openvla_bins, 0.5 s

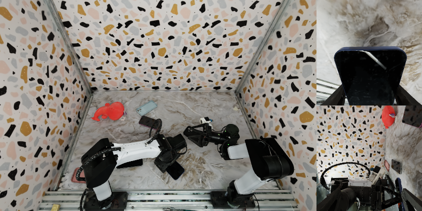R 174 144 816, -98 -16 13, -1 65 76, 94. L 53 297 814, 16 58 80, 73 -62 30, 71. Camera 893, 1 -64 -77

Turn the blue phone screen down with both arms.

128 128 128 128 128 128 255 123 102 119 155 193 110 166
